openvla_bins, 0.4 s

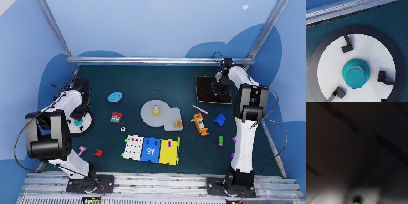R 384 -52 1029, 2 42 91, 100 7 -6, 28. L -388 63 868, -48 38 79, 26 -79 55, 41. Camera 847, 0 -57 -82

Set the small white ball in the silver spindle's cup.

128 128 128 128 128 128 78 128 128 128 128 128 128 115
